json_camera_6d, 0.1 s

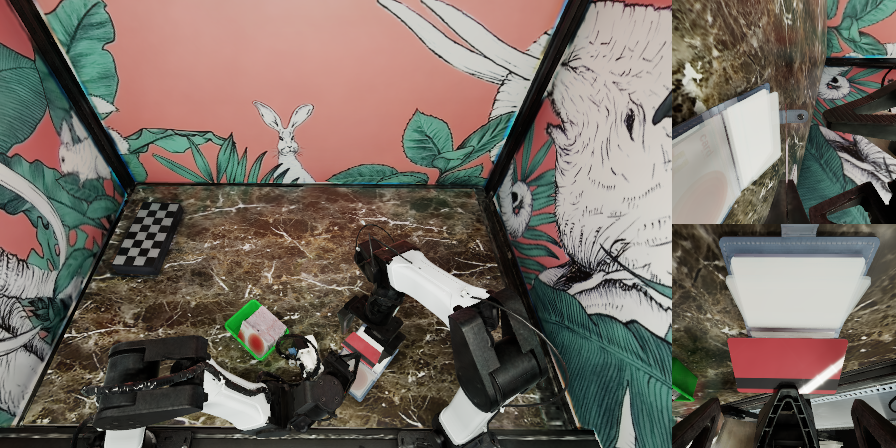R 58 255 811, -28 81 52, 77 51 -39, 93. L 42 290 816, 59 -30 75, 26 -81 -53, 0. Camera 881, 1 -63 -77
{"right": {"position": [0.058, 0.255, 0.811], "rotation": [0.578, -0.292, 0.762, 0.768, 0.511, -0.386], "gripper": 0.093}, "left": {"position": [0.042, 0.290, 0.816], "rotation": [-0.759, -0.513, 0.400, 0.265, -0.805, -0.530], "gripper": 0.000}}

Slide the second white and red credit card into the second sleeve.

{"right": {"position": [0.057, 0.263, 0.808], "rotation": [0.579, -0.276, 0.767, 0.768, 0.501, -0.400], "gripper": 0.093}, "left": {"position": [0.042, 0.290, 0.816], "rotation": [-0.758, -0.514, 0.401, 0.266, -0.806, -0.529], "gripper": 0.000}}
